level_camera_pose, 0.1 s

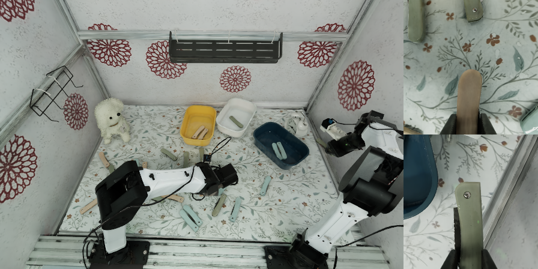R 535 676 466, -2 93 36, 91 -13 39, 25. L -5 744 342, -12 89 44, 99 15 -4, 22. Camera 792, -1 77 63, 100 1 0
R634669366498593536591487539025 L499686335488589544599515496022

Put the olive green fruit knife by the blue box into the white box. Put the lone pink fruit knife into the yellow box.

R626658370498591541590483540000 L503675345498586552599509490000
